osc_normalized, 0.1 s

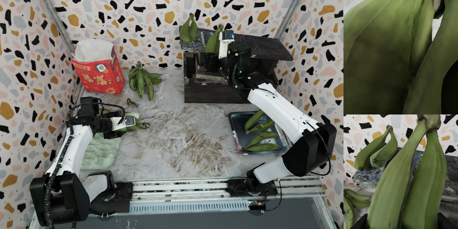R 441 -148 364, 95 18 -25, 16 -98 -8, 74. L 251 248 139, 45 -45 -77, -89 -14 -44, 60. Camera -179 46 851, 56 -2 -83, -3 -100 0

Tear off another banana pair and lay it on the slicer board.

[0.146, -0.002, 0.054, -0.003, 0.001, 0.015, -0.44, 0.009, 0.138, 0.006, 0.090, -0.090, 0.068, -0.16]
